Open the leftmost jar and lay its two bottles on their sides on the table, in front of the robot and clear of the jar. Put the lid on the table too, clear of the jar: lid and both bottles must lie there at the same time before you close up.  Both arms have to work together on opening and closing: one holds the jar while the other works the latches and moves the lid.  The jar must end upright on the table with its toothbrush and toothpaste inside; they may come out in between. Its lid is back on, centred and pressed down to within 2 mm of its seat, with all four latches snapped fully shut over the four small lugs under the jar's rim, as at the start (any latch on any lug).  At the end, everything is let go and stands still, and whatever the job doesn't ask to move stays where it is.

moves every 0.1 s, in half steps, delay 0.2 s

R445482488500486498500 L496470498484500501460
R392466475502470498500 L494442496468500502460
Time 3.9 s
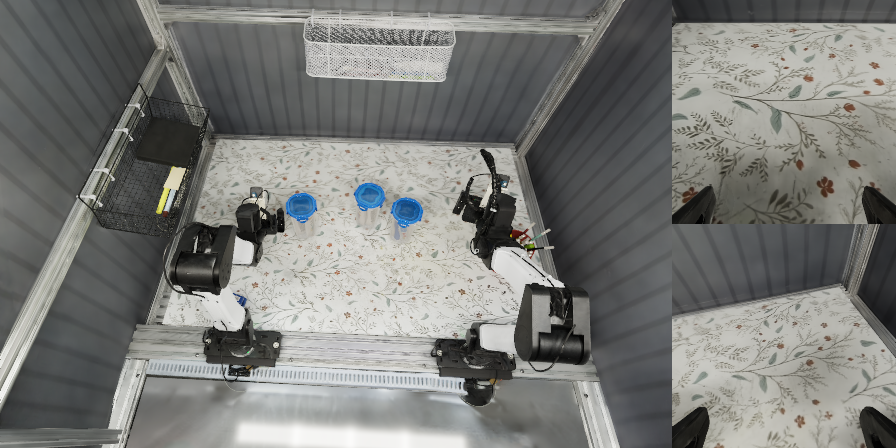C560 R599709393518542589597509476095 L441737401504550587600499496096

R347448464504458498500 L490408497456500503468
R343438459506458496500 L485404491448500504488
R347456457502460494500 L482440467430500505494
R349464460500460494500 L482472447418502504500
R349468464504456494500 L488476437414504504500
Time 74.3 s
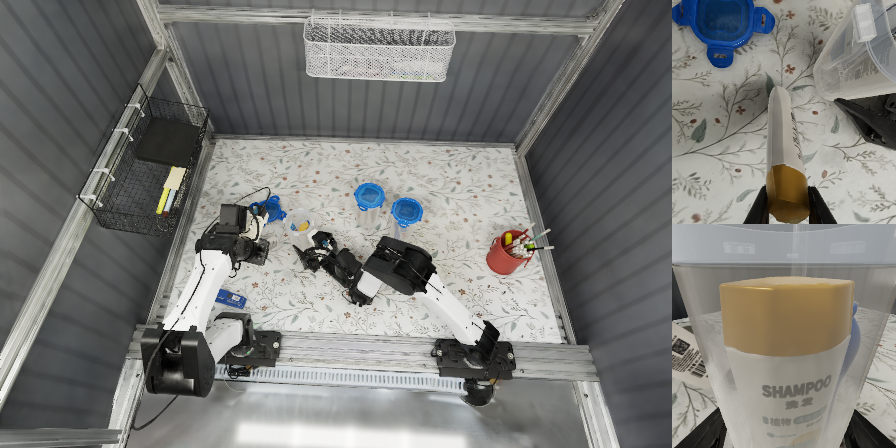C560 R471740377429502570570499571071 L445728359519588544597491477026

L503528512525492484500
L500536496517496491500
L499544488510500493500
L499550484506500496500
L497552484
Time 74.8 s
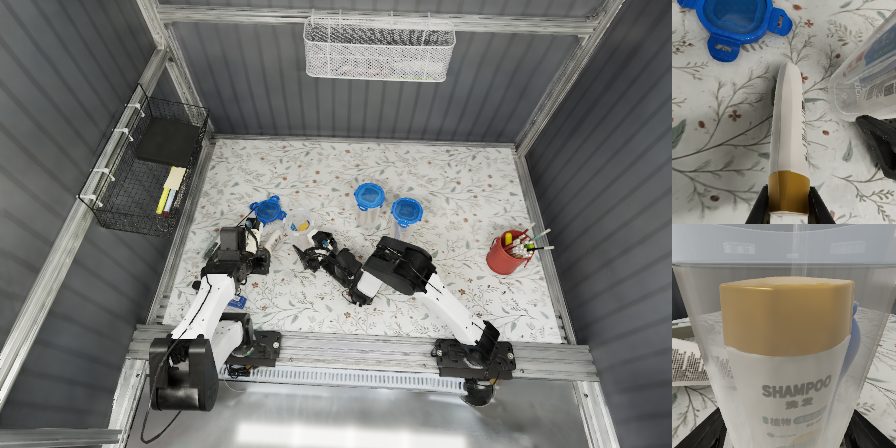C560 R471740377429502570570499571071 L445737360522579557597484484024

L497556482
L497540488
L496524494
L496510498
L496506498
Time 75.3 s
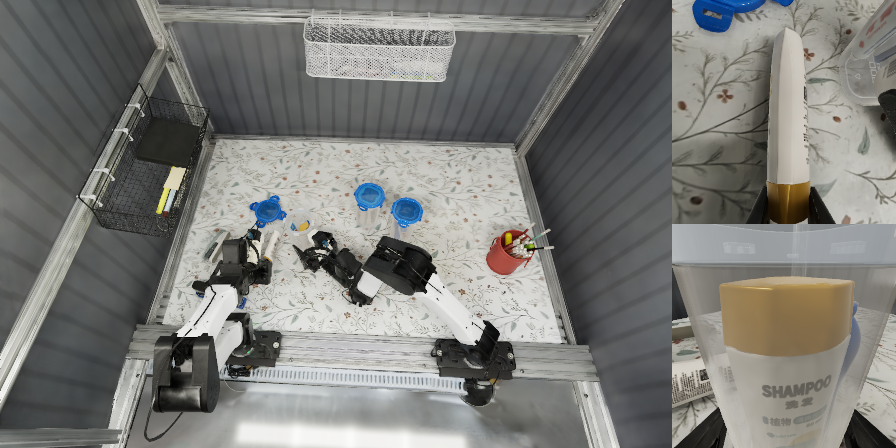C560 R471740377429502570570499571071 L445744357523579557597483484024

L498506498
L498506498
L500506498
L500504498
hold
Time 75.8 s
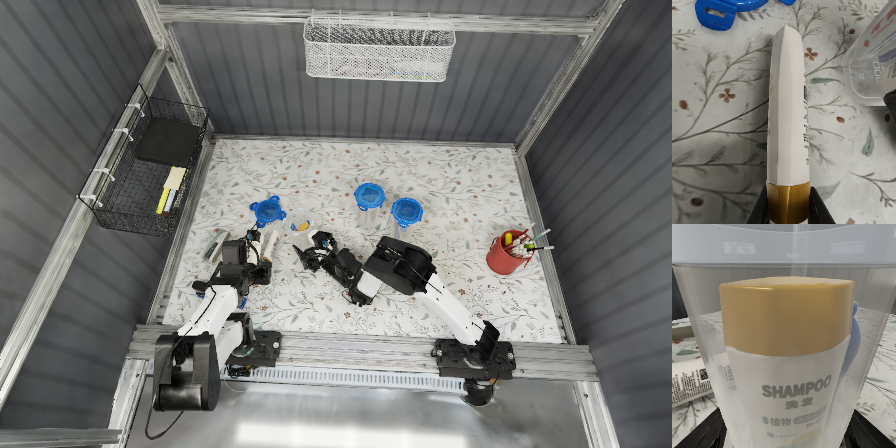C560 R471740377429502570570499571071 L444745357523578558597483484024

hold
hold
hold
L500480496500502500523
L499458492500502500523
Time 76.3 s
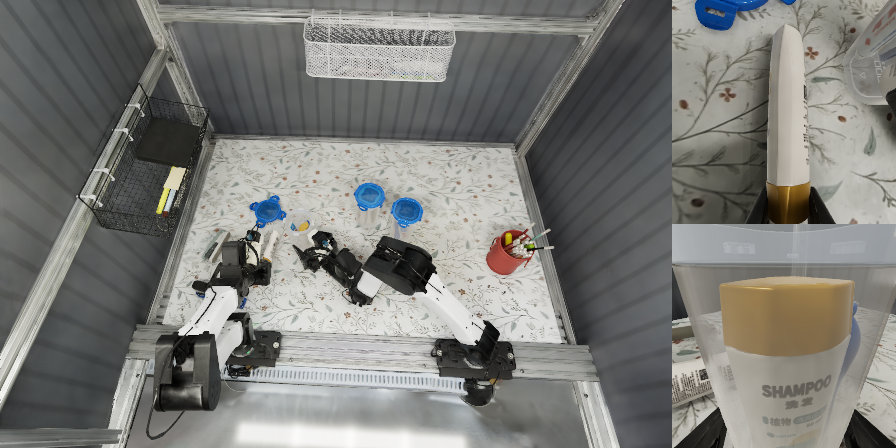C560 R471740377429502570570499571071 L444745357523578558597483484024

L499438492500502498513
L502420502
L506402502484512507500
L510390495465522518500
L514370499448534532500
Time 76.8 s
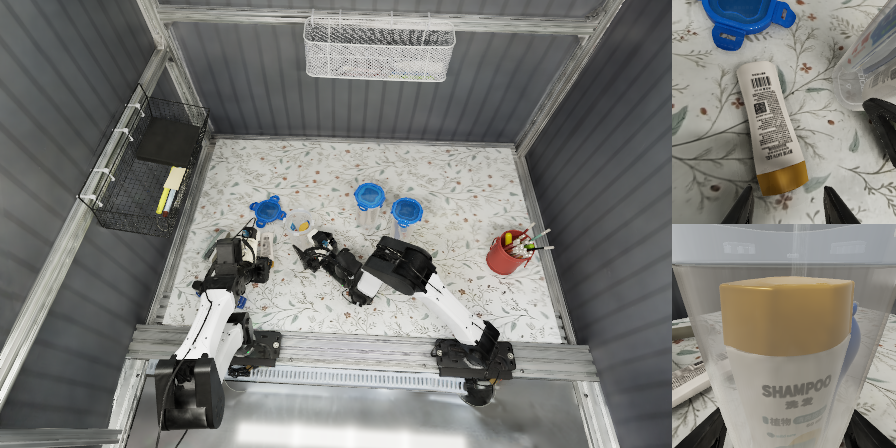C560 R471740377429502570570499571071 L443734357523577559597484483046

L516368493437542540500
L530398492431542545500
L539424489431540547500
L556464494441532542500
L560484504450524536500
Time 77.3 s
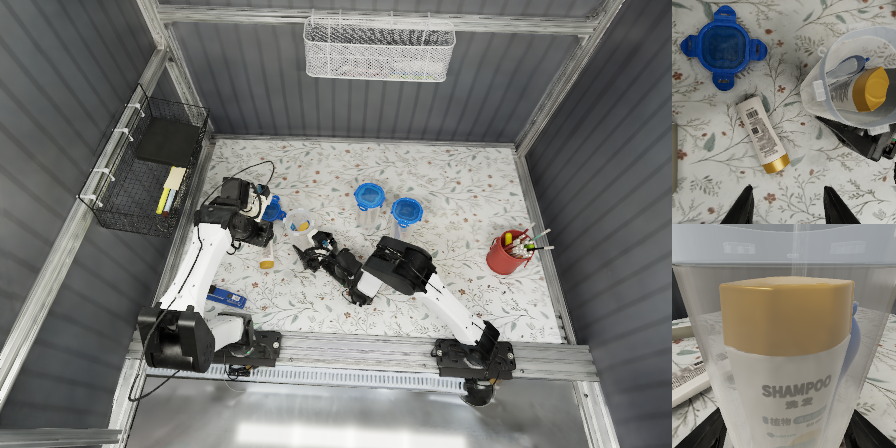C560 R471740377429502570570499571071 L451708366517595527592495462046

L563502516460516531500
L566506527466510528500
L541500517477504522500
L514496501487498515500
L491490483493494511500
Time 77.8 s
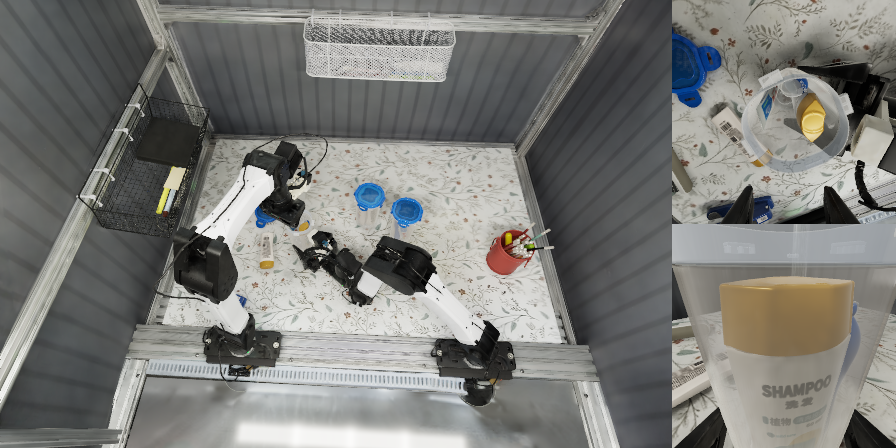C560 R471740377429502570570499571071 L468709375504600502584498447046

L487486485497494508500
L491486491498496506500
L493486492500496506500
L496488494
L498490496
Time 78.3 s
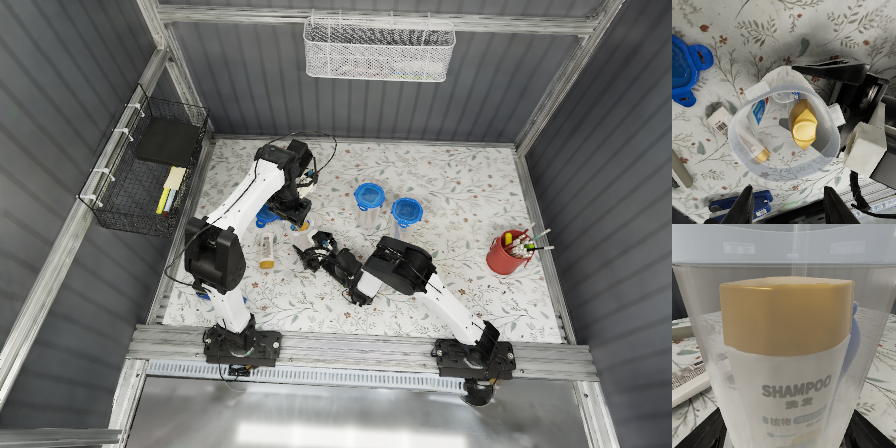C560 R471740377429502570570499571071 L467709373501600499585499448046

L498494498
L502494498
L502496500
L502496500
L502496500
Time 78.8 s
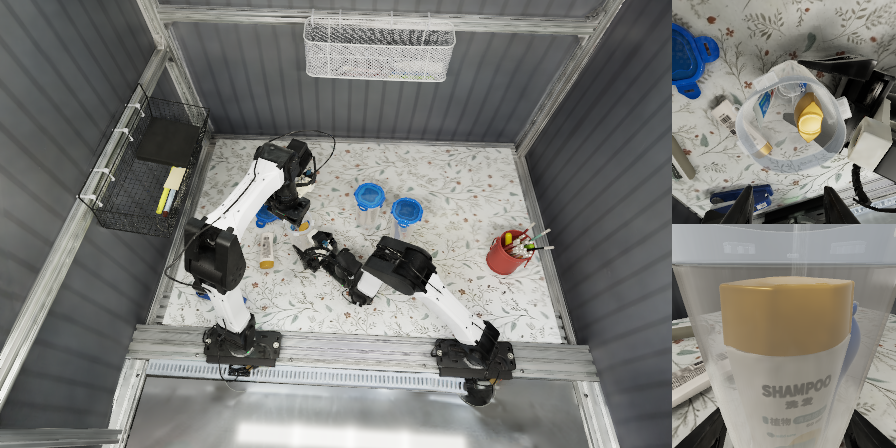C560 R471740377429502570570499571071 L467708373499600499586500449046

hold
hold
hold
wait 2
L521512509500506498460
L541524517500512498460
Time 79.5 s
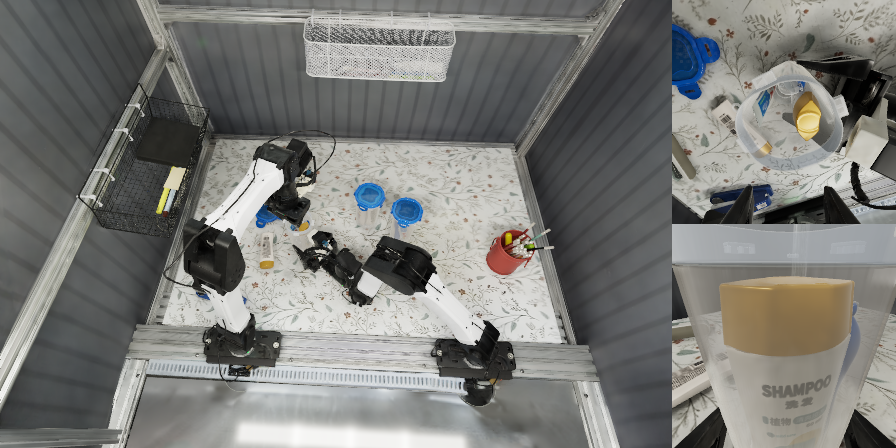C560 R471740377429502570570499571071 L467707373499600500586500449046

L548538521500514500475
L544554521498512500500
L525564516496506500500
L513566509
L504564504494502502500
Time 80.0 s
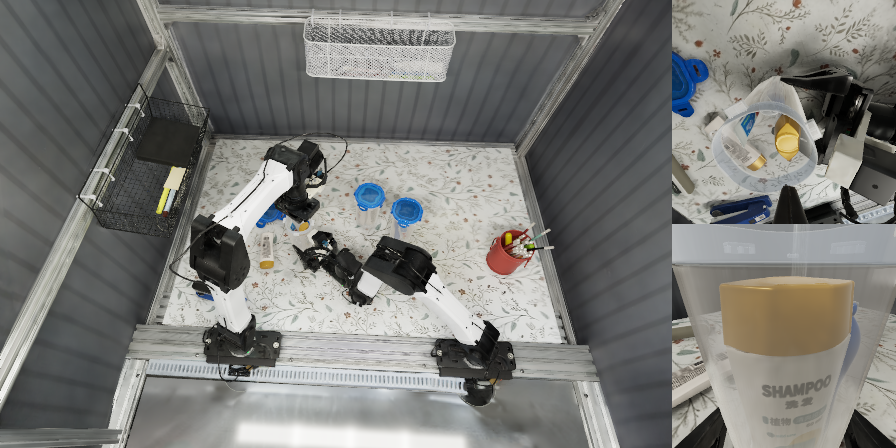C560 R471740377429502570570499571071 L474710375500600502583501444000

L504558504
L504552506
L504550504
L502544502494502502500
L502538500494502502500
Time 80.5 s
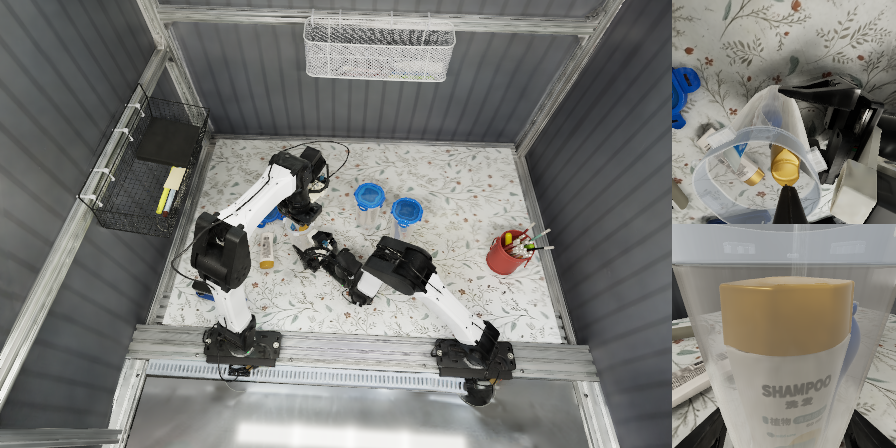C560 R471740377429502570570499571071 L474716375501600502583501444000

L500534498492502503500
L500534496492502503500
L500532496492502503500
L498532496492502503500
L498528496492502503500
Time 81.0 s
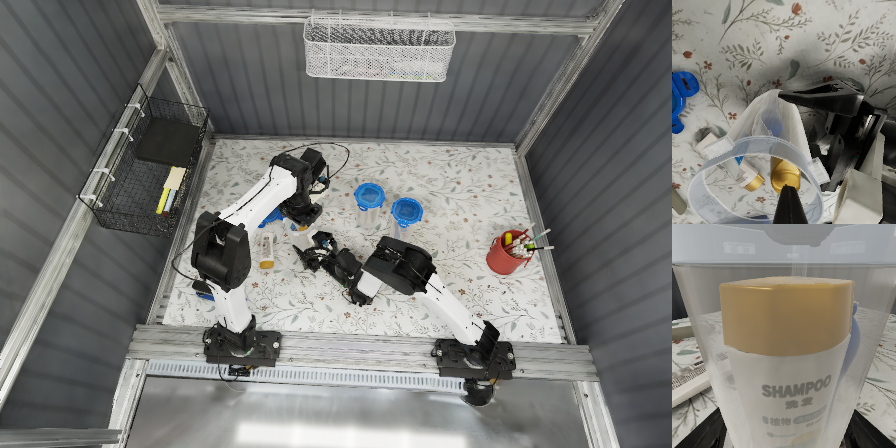C560 R471740377429502570570499571071 L474717376501600503583501443000

L500516498
L500508500
L498508500
L498508500
L500506500
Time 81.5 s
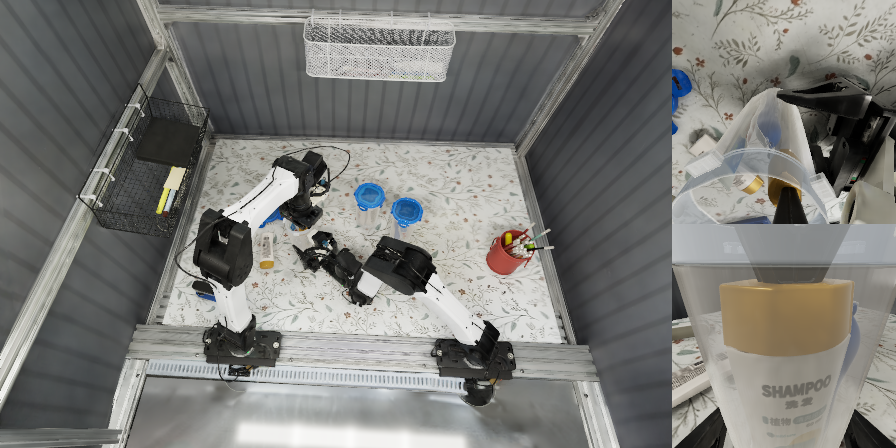C560 R471740377429502570570499571071 L474720375500600501582501443000

L500506500
L500506500
L500506500
L500506500
L500506500
L500506500
L500510500
L500512500
L500512500
L500512498
L500512498
L500512498
L500512496
L498512496
L498512496
L498512498
L498512496
L498512496
L500512496
L500512496
L498512496
L492512503
L484512507
L481512509
L473512516
L471512518
L471512518
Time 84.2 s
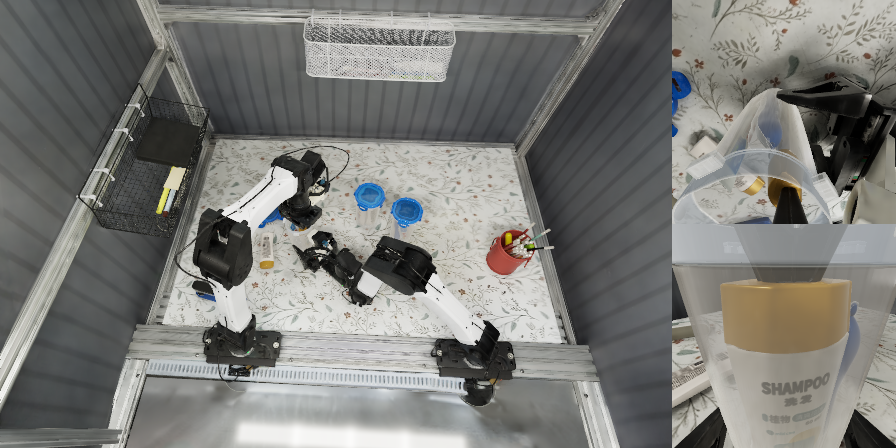C560 R471740377429502570570499571071 L473720376501600500581499442000

L477514516
L483514511
L489512509
L492512507
L494512504
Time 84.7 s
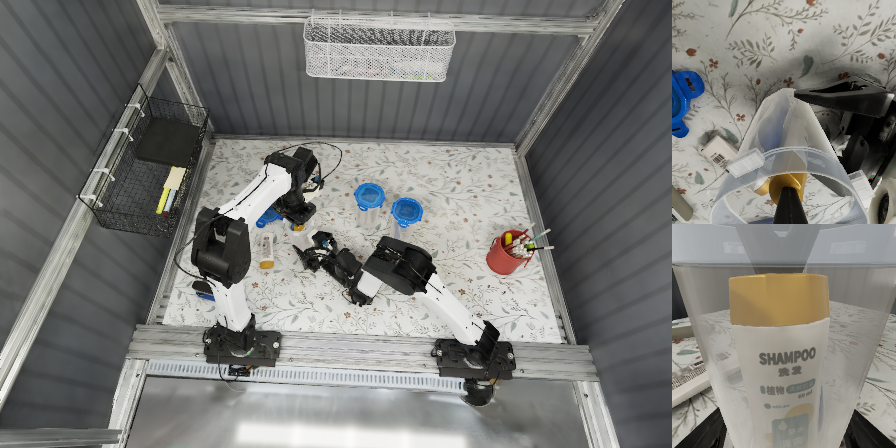C560 R471740377429502570570499571071 L470720378501600500581499442000

L494512504
L494512504
L494512504
L494512504
L494512504
L494512504
L494512504
L494512504
L494512504
L494512504
L496500502
L498486502
L500474502
L500464500
L495448488
L488434477
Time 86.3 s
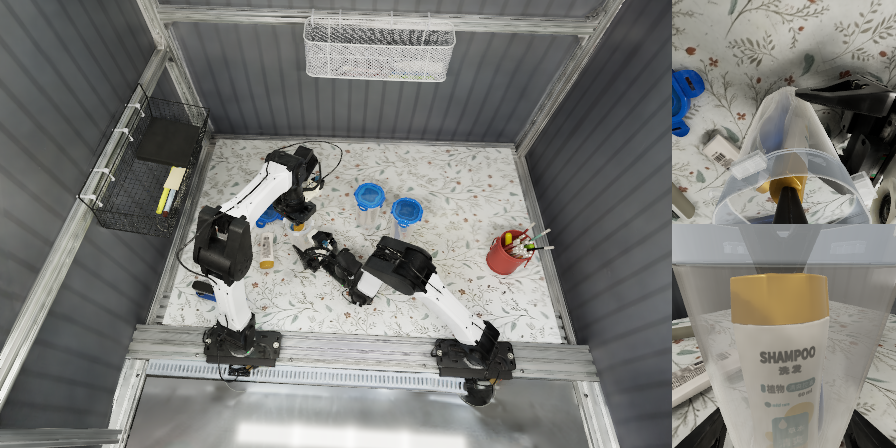C560 R471740377429502570570499571071 L470720378500600498581498442000

L486440477
L491444483506496500500
L493448490510496499500
L496452496510496497500
L496452496512496497500
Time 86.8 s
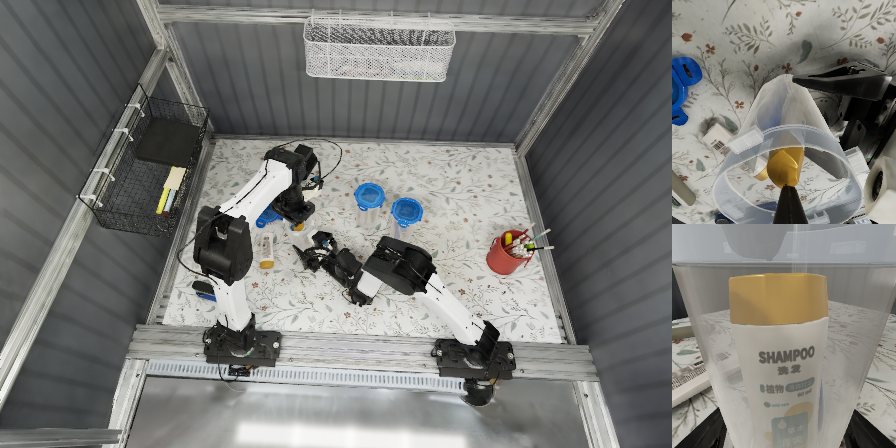C560 R471740377429502570570499571071 L469717376499600494581498442000

L498452498512496497500
L498458498510496497500
L498474500506498500500
L498494498
L500506498
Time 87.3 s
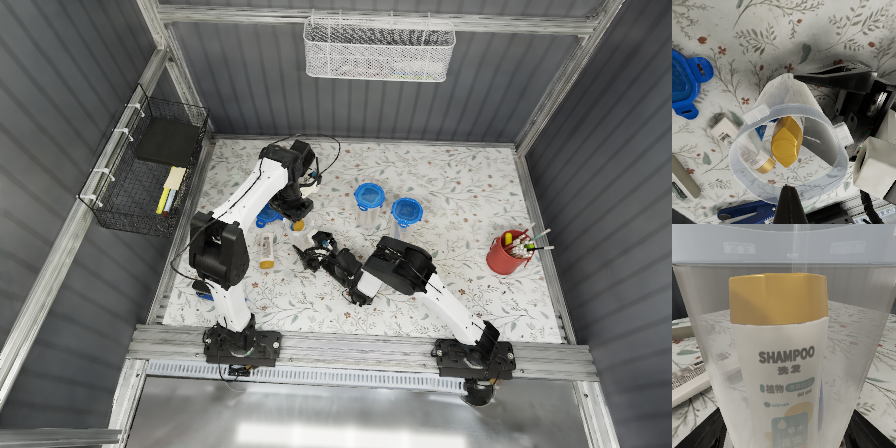C560 R471740377429502570570499571071 L468710376501600500582500443000

L502508500
L502508500
L500508502
L500508502
L500506502
L500506502
L500506502
L500506502
L500504502
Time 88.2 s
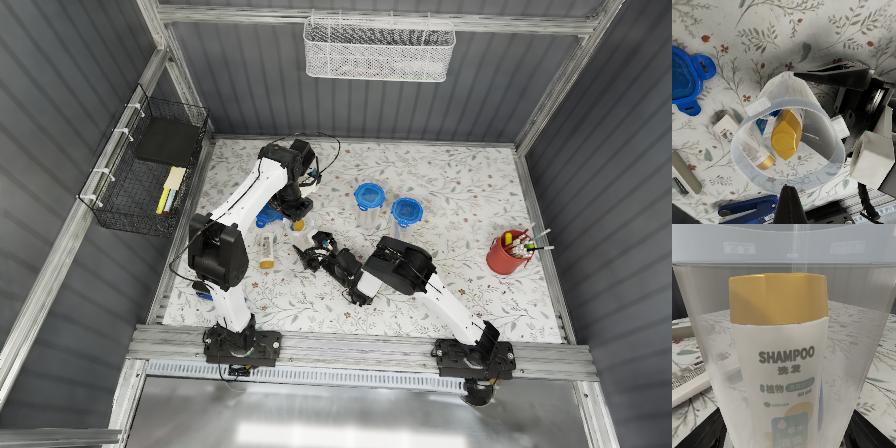C560 R471740377429502570570499571071 L468711375500600499582500443000

hold
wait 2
L503504508498504496534
L507506516493510492534
L510506523491514491523
L512502525489516487500
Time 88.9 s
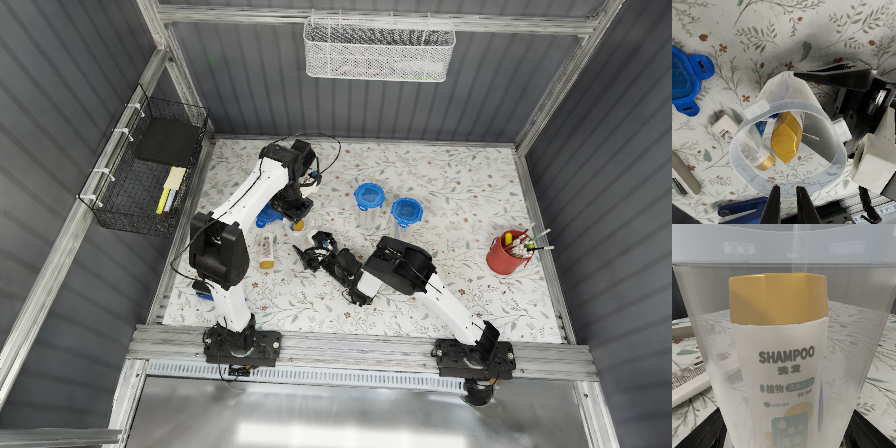C560 R471740377429502570570499571071 L469712376499600498581500442033

L509510511491514489500
L506522498491510491500
L505532490493506492500
L505542490496504494500
L506536494498502494500
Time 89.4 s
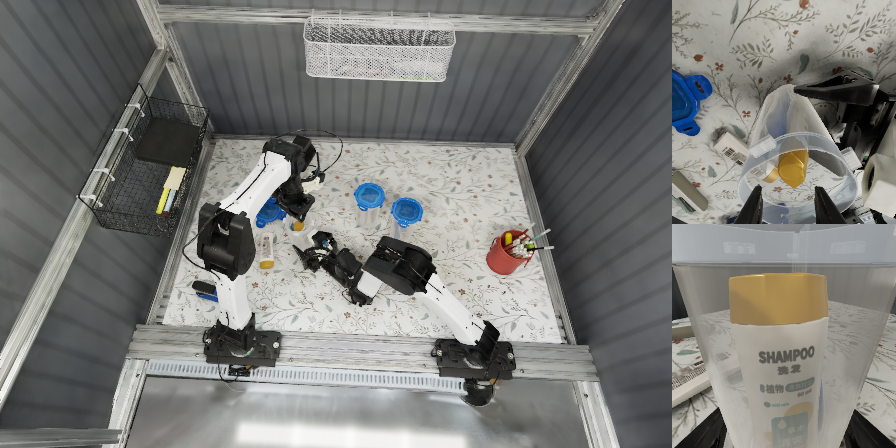C560 R471740377429502570570499571071 L470716380502600494578495437035

L508526499500502494500
L510518501502502494500
L510516497502502494500
L508514495500502494500
L504508500
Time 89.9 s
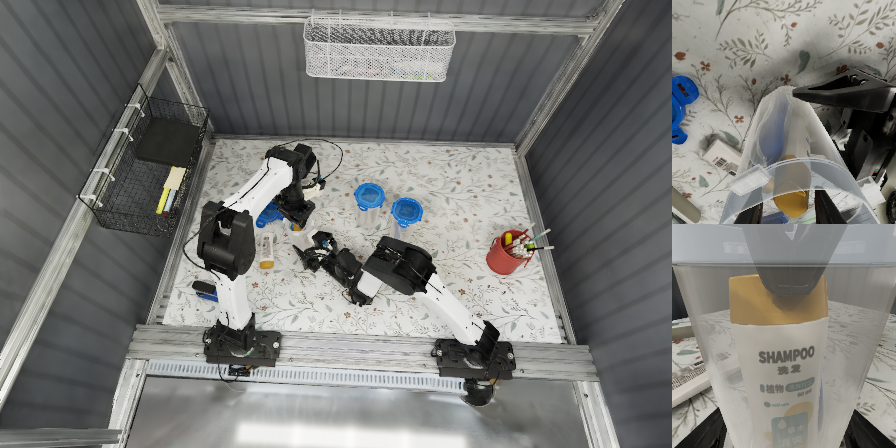C560 R471740377429502570570499571071 L470721379502600492577494437035

hold
hold
hold
L502502502502502496466
L502500502502502496466
L502500500502502496476
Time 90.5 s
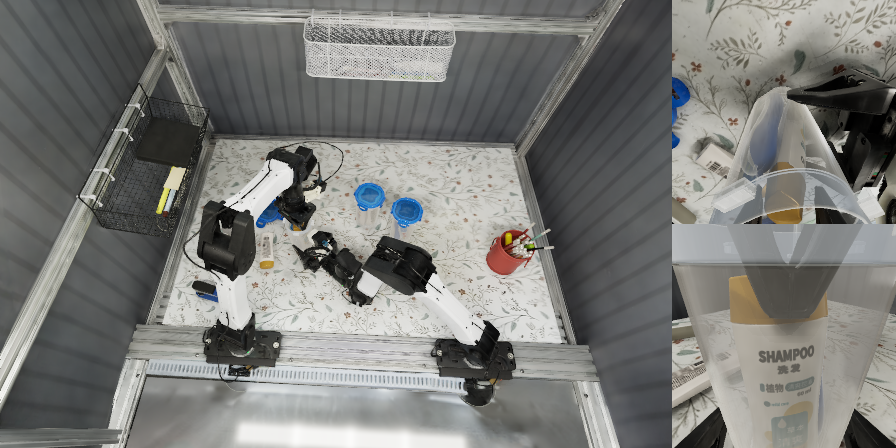C560 R471740377429502570570499571071 L470722378503600492577493437026

L502500498502500498476
L502500498500500498476
L500478500
L498456502
L496424502506500496490
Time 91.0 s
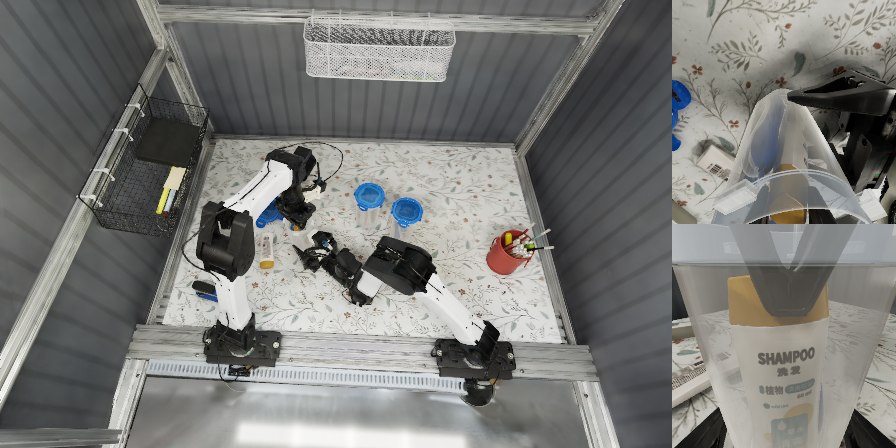C560 R471740377429503570570499571071 L470722378504600493577493436026

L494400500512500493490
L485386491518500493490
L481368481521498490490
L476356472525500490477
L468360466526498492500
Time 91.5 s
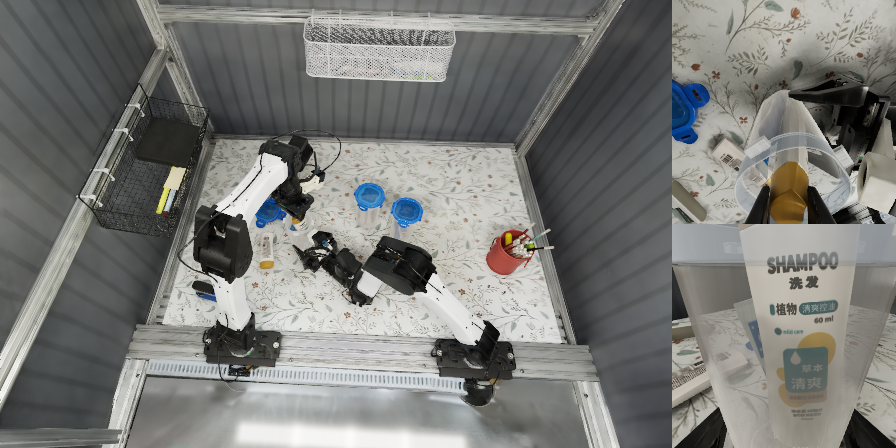C560 R471740377429503570570499571071 L470709380509600501576494435000

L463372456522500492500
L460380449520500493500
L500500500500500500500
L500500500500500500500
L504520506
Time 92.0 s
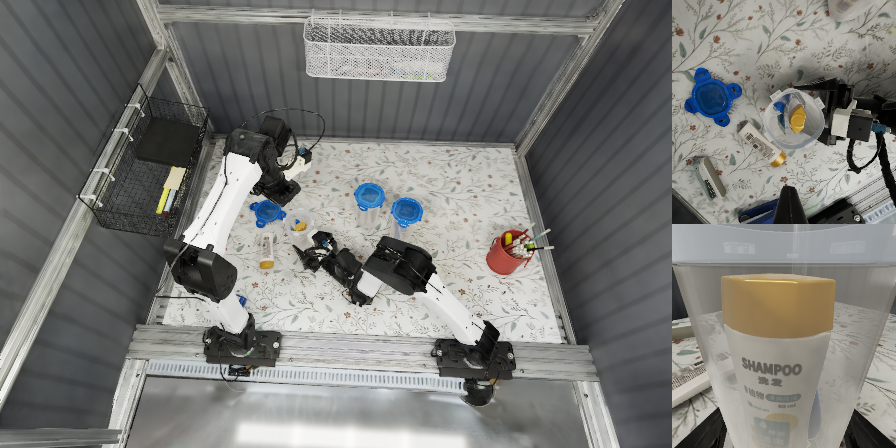C560 R471740377429503570570499571071 L465686376515597518577500436000

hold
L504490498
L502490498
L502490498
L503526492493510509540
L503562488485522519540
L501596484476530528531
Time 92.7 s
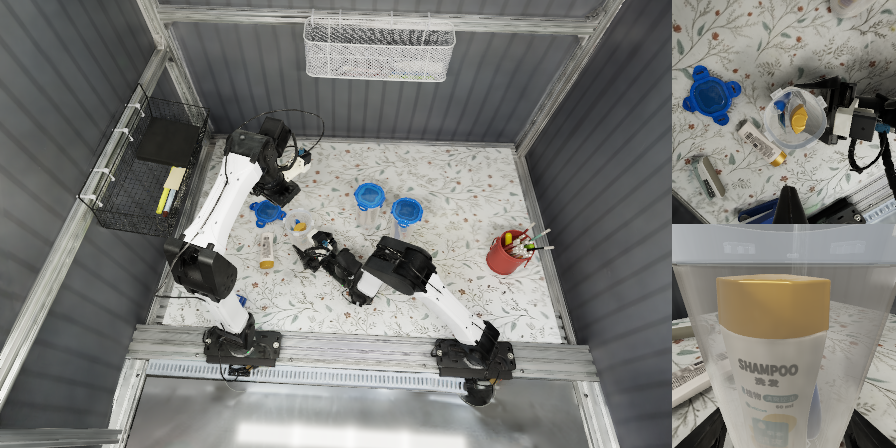C560 R471740377429503570570499571071 L465690377514598515576499435015

L499618486470536536507
L496588494480526527500
L492548501491516519500
L490514503501508510500
L492504503501504508500
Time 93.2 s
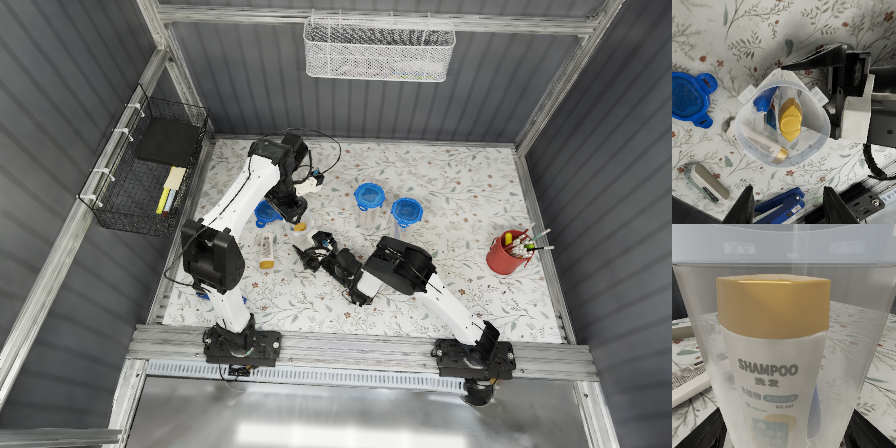C560 R471740377429503570570499571071 L467706374503600500565498424046

L492504499500502506500
L492504499500502506500
L494504496
L496504496
L498504496
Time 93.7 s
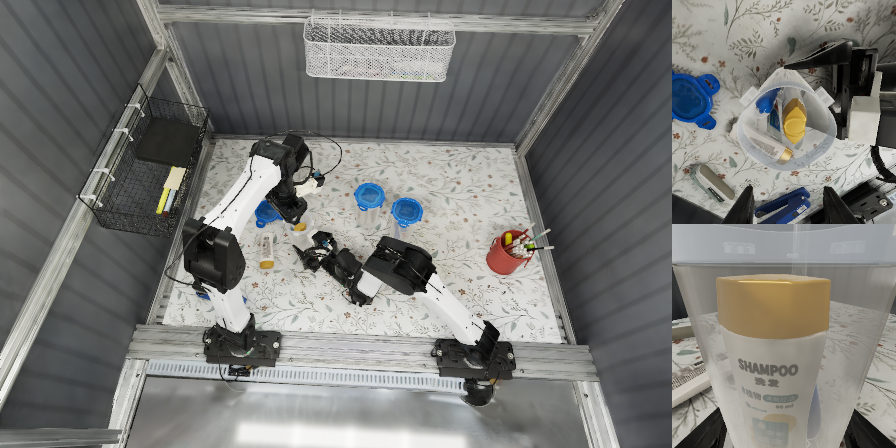C560 R471740377429503570570499571071 L466706375501600501564500423046

hold
hold
hold
hold
hold
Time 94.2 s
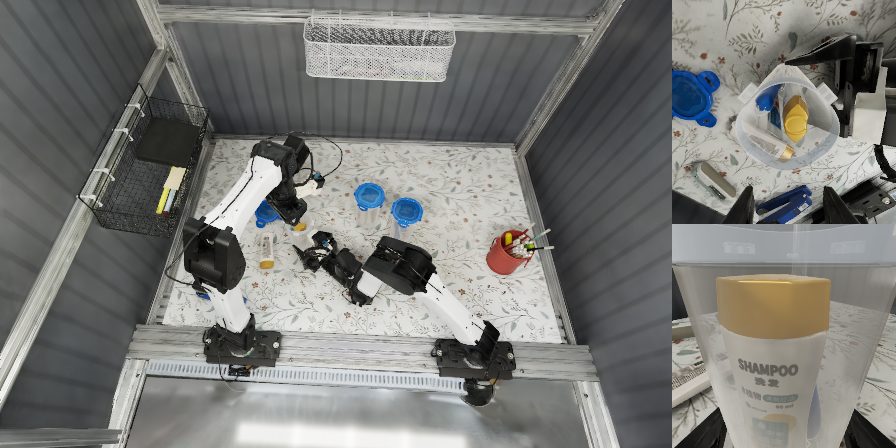C560 R471740377429503570570499571071 L466706374500600500563500423046

L519512513482492497489
L538526525466482494489
L538536525464482497494
L526542504468484496500
L511536479476490498500
L506528477486492497500
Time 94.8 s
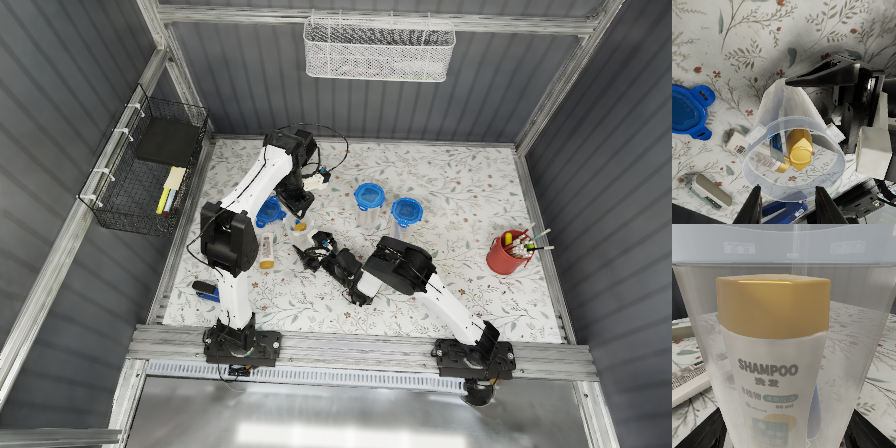C560 R471740377429503570570499571071 L470712380500599488566491425036

L505542480490492499500
L505548484494492498500
L510536495498492496500
L512520501502494494500
L511510507504494494500
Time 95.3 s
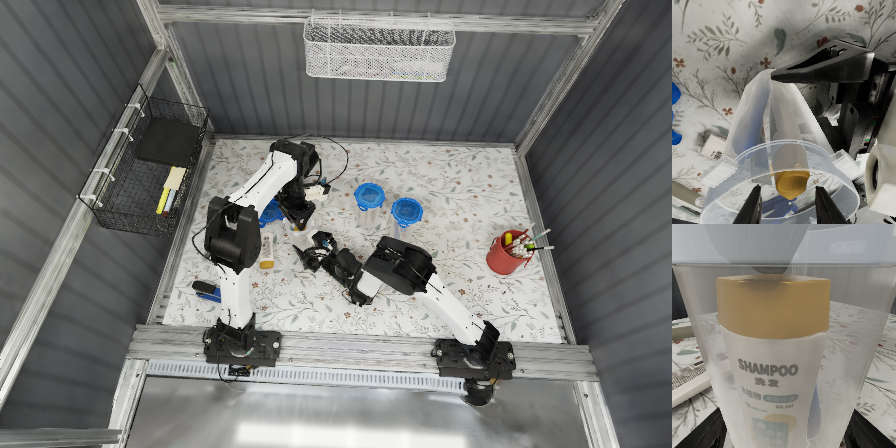C560 R471740377429503570570499571071 L470721376498598481568487427036

L508510503502494494500
L506504502500494494500
L506500500500494494500
L504498502500494496500
L506498502500496496500
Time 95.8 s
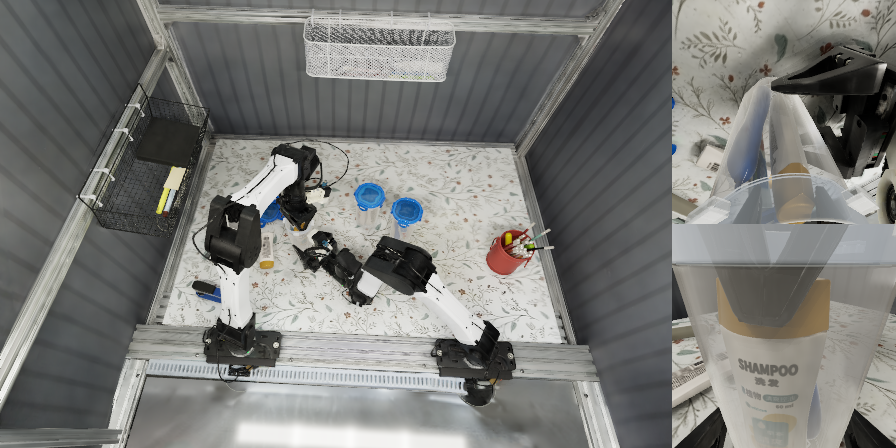C560 R471740377429503570570499571071 L470723376499598482568487427036

L504498502502496496500
L504498502502494496500
L504498502500496496500
L504496502
L504496502
L504496502
L504496502
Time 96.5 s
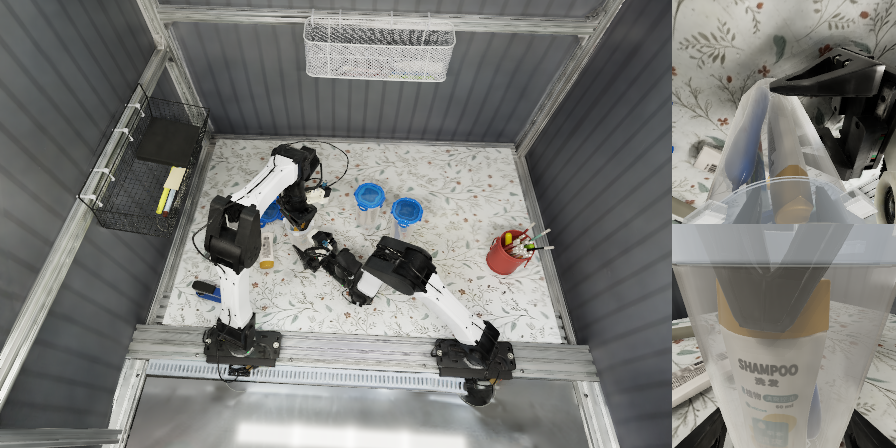C560 R471740377429503570570499571071 L471723376500598482568487428036

L504496502
L504496502
L504496502502498498465
L504496502502498498465
L500496500502500500476
L498498500502500502476
L498498500502502502476
L496476502
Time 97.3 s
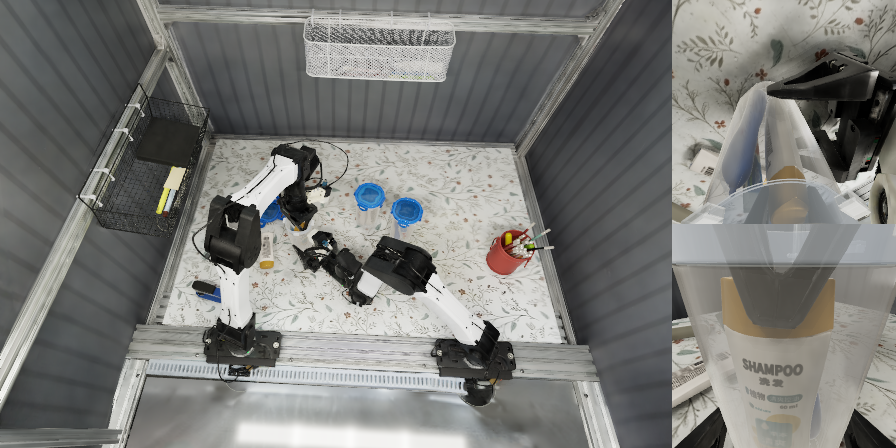C560 R471740377429503570570499571071 L472723376502598482569486429025

L494454502
L492424501508500497490
L487410493512502495490
L481398485520502495490
L477390480522500492490
L472388468523502490490
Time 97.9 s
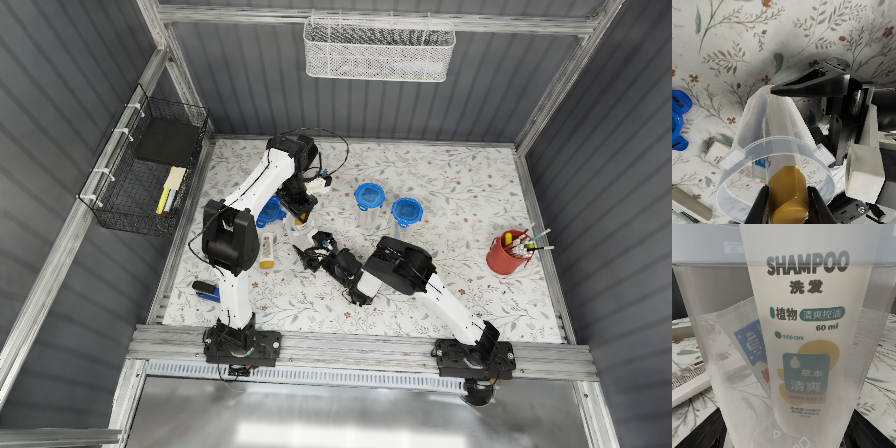C560 R471740377429503570570499571071 L472710378507599491569489428025

L469392460525502490490
L466400448523502490490
L466404442523504490490
L475440460514504495490
L485474479506504500490
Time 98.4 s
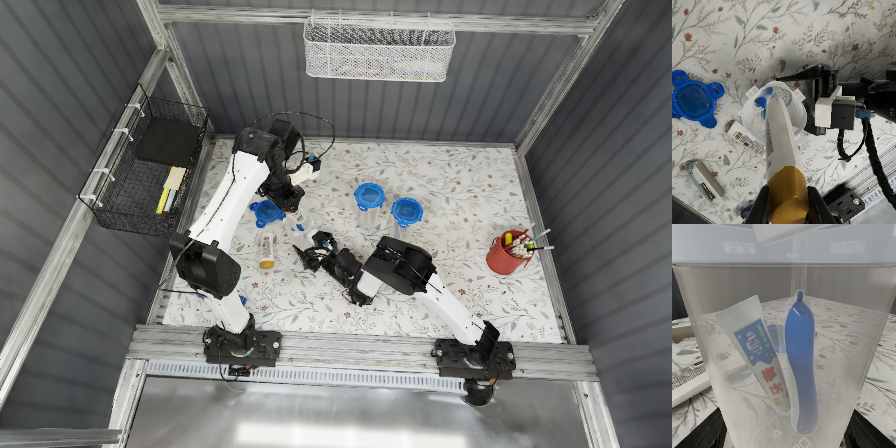C560 R471740377429503570570499571071 L468686371516598511569497427025

L494504496
L496516506494502504490
L496516506494502504490
L496516506496502504490
L496514506496502504490
L498512506
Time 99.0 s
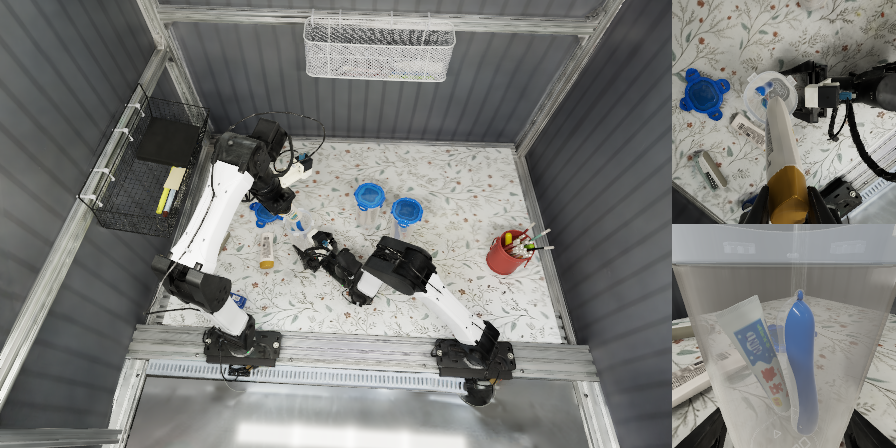C560 R471740377429503570570499571071 L466681367518597515568499427025

L498510504
L498506502
L496504500
hold
hold
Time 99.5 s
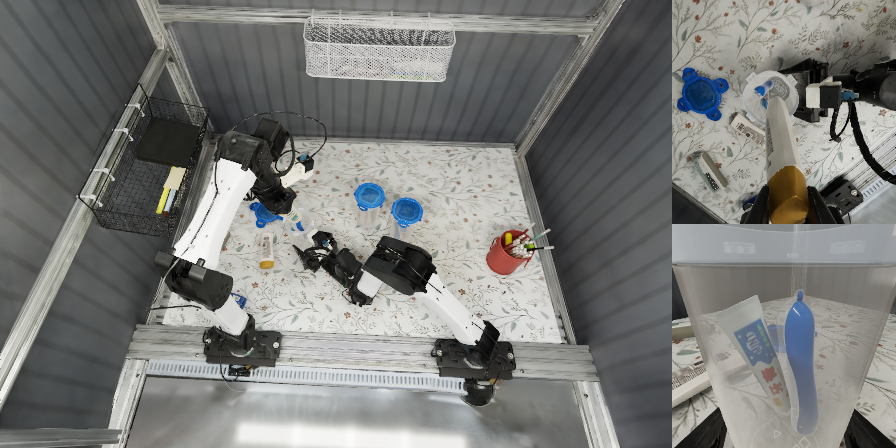C560 R471740377429503570570499571071 L466683367517598513568498426025

hold
hold
hold
hold
hold
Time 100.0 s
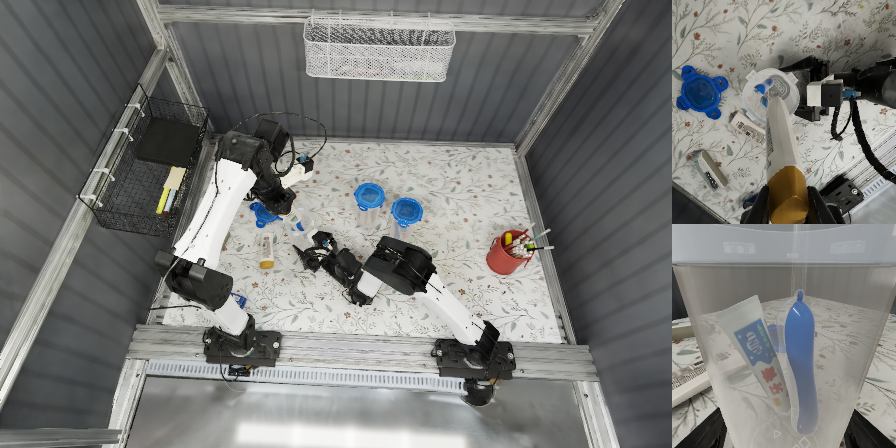C560 R471740377429503570570499571071 L466683367516598513568498427025

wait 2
L448504504514474501507
L394512509526448502500
L354520512540426501500
L349516520550418503500
L374542533552422502500
L389568544550426503500
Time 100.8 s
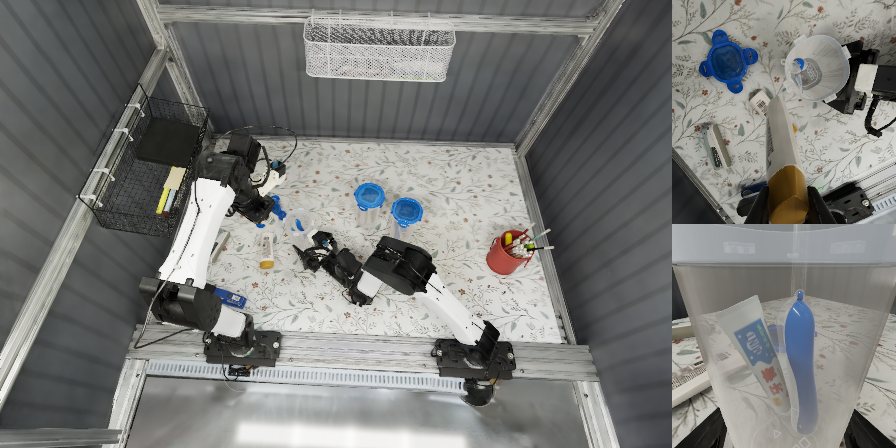C560 R471740377429503570570499571071 L445689365507596528587508451025

L413600548546434503500
L427612551546438503500
L438612554548440505500
L438608556552440504500
L451578549548452505500
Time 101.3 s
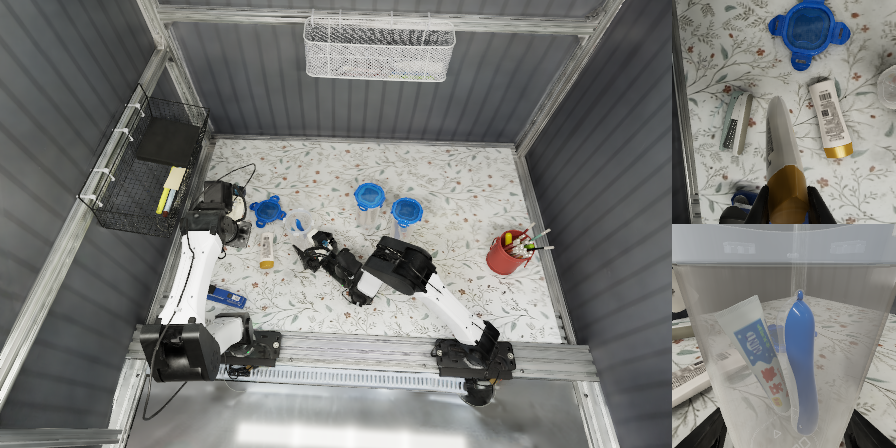C560 R471740377429503570570499571071 L428715363489590542598516491025

L465552541544462503500
L482526527538476501500
L492538501522484498500
L501546484510490497500
L506554476502494498500
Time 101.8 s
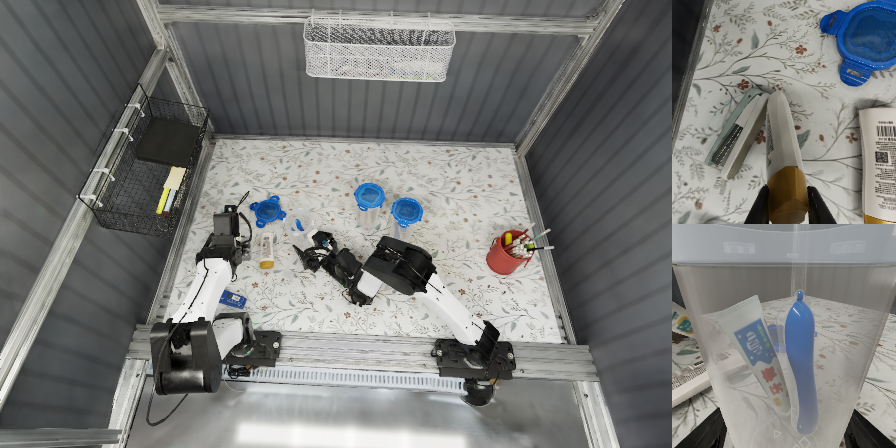C560 R471740377429503570570499571071 L422730366476579557597519515025

L508560473
L510560475
L513554483
L513552485
L513538489
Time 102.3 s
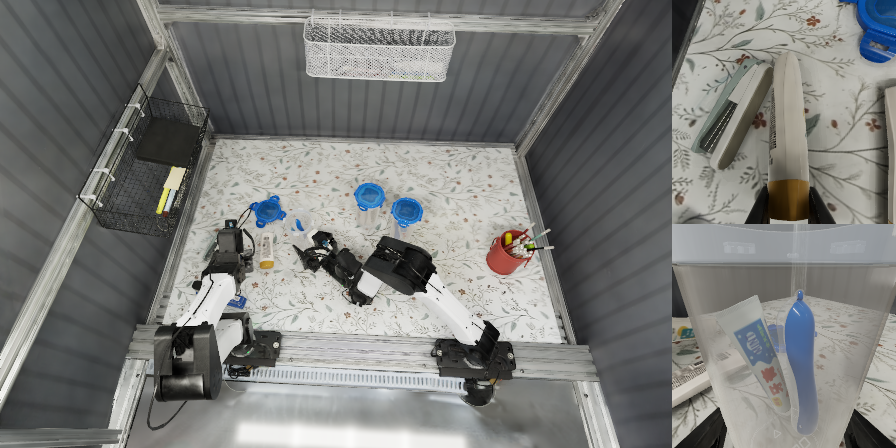C560 R471740377429503570570499571071 L421740361473578557596520519025

L512524495
L510510499
L510508499
L510508497
L510510497
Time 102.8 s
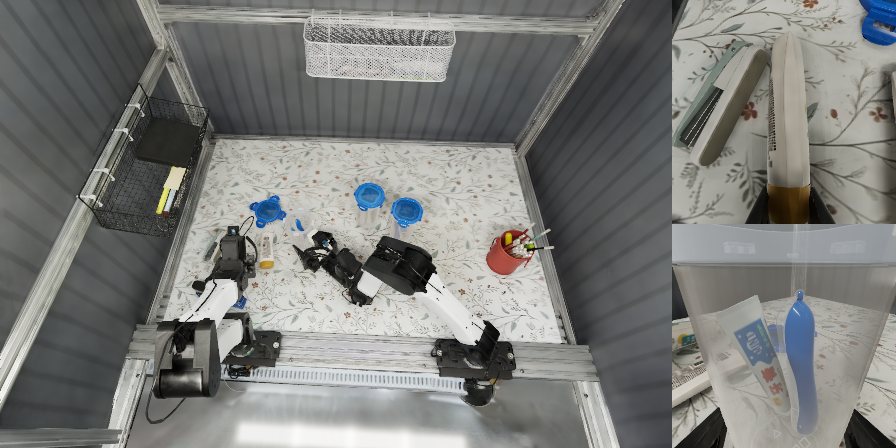C560 R471740377429503570570499571071 L422744360474577558596519519024

L508508497
L504506498
L502506496
L502504496
L502504496
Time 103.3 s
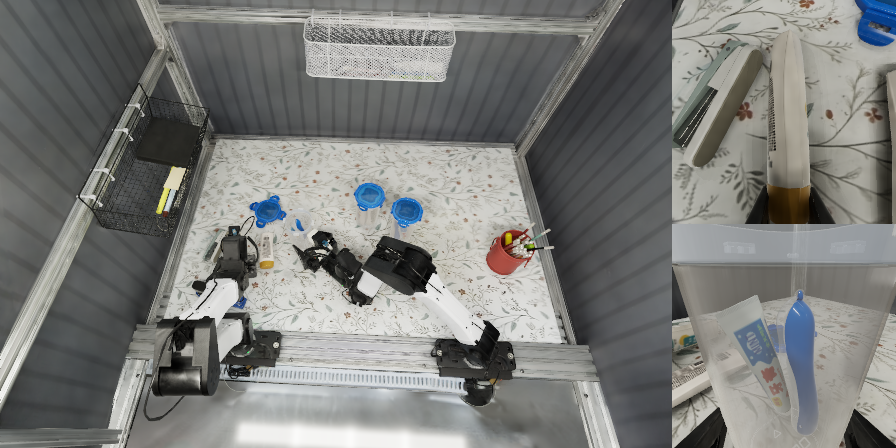C560 R471740377429503570570499571071 L423744360474577558597518519024

L500502496
L500502496
L500502496
L500504496
L500504496
L500502496
L500480494500500500540
L502460494500500500540
L504438504502500500540
L508416524506500500533
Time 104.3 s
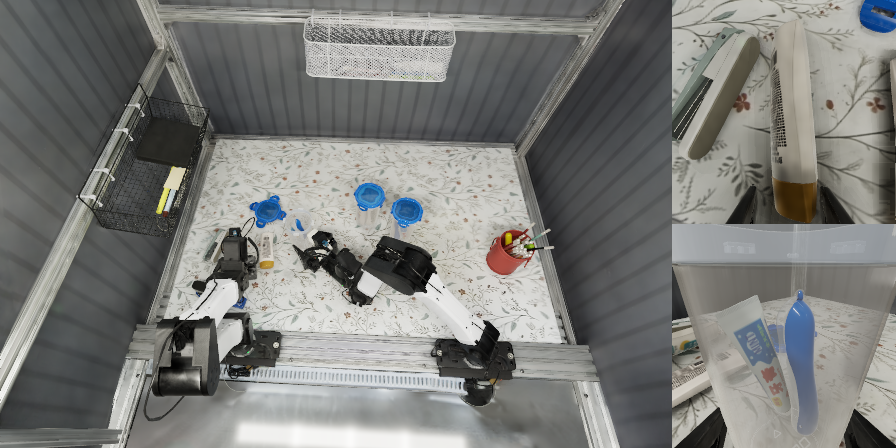C560 R471740377429503570570499571071 L423746357475580554597518517063

L518432561493492490525
L528458588477484484509
L534486612466478478500
L538502618464474474500
L538498618470472474500
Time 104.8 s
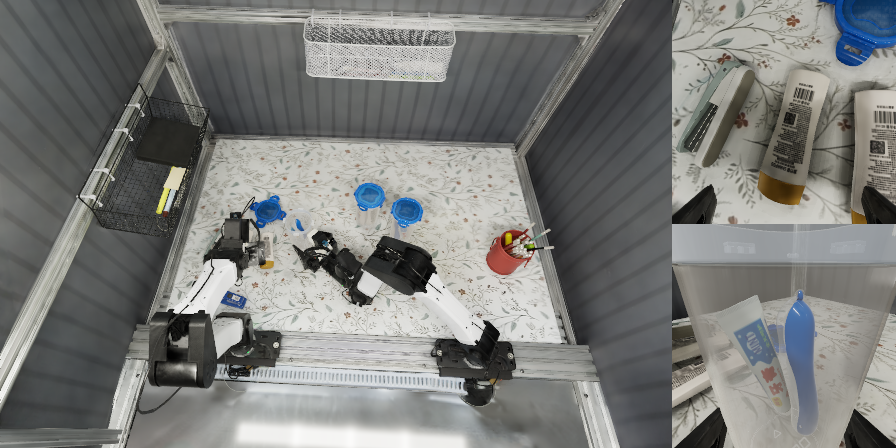C560 R471740377429503570570499571071 L427738368479589541597515518096

L542492621472472472500
L544500615470474472500
L545506605464476472500
L545508599460476473500
L545510595458476473500
